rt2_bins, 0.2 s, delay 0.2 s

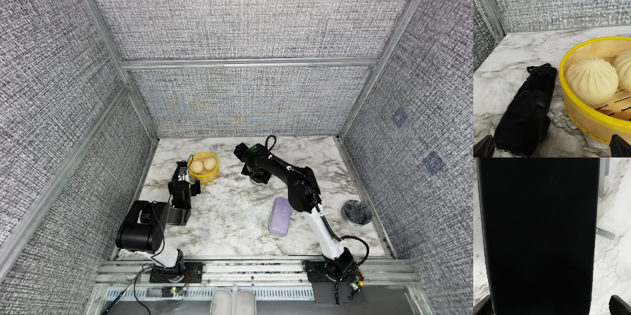R 415 -40 50, 22 -19 -96, -51 -86 6, 92. L 380 317 83, 91 20 -35, 16 -98 -14, 92. Camera -144 50 885, 64 2 -77, 0 -100 -2

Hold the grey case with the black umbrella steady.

0 129 127 123 128 129 129 0 128 128 128 128 128 128 0
